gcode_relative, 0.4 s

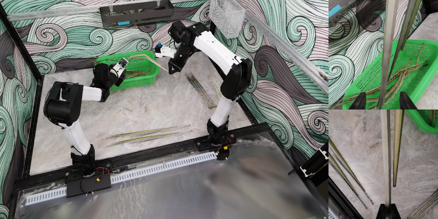R 261 -147 271, 24 31 -92, 79 -61 -1, 6. L 423 76 210, 83 -53 -17, -52 -65 -55, 41. Camera -509 94 929, 63 -17 -75, -26 -97 0

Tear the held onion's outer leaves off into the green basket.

T1 G91 G1 X0.0 Y0.0 Z0.0 A0.0 B0.0 C0.0 S3.3
T2 G91 G1 X17.5 Y-13.1 Z-0.3 A0.0 B0.0 C0.0 S37.6
